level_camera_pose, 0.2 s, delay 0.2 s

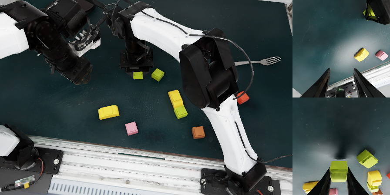R -23 660 425, 2 100 -2, 100 -2 4, 31. L -188 566 362, 11 98 15, 80 0 -59, 54. Camera 700, 1 89 45, 100 -1 0
R494665356502600498600498504031 L453642340511598515580500441054

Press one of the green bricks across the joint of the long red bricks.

R494664357501600499600499504000
